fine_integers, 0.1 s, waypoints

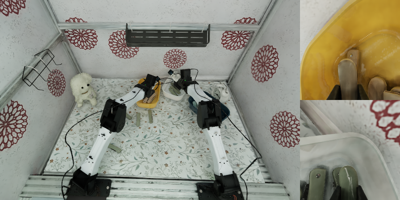R 703 -170 51, 81 14 -57, 51 -64 57, 21. L 616 64 43, 74 9 -66, -42 -70 -57, 23. Camera -102 6 792, 63 3 -77, 3 -100 -1
70273,-17005,5057,22833,11636,12920,2141,61622,6371,4256,-23793,9286,-10119,2251

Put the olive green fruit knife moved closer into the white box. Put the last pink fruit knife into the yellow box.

70234,-17090,4535,22845,11659,12898,4810,61630,6367,4261,-23752,9268,-10191,4598
